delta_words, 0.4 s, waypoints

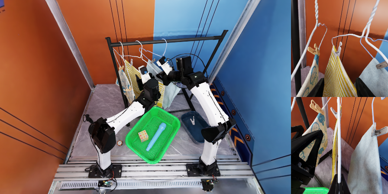R 77 475 568, -68 44 58, 61 -9 79, 3. L -31 466 569, -45 -7 89, 88 -18 43, 51. Camera 877, 0 77 64, 100 0 0

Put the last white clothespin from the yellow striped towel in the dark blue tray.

R right 7 up 1 near 4 cw 2 tipright 1 close 3 L left 10 down 26 away 27 tipaway 3 ccw 5 tipright 4 open 5
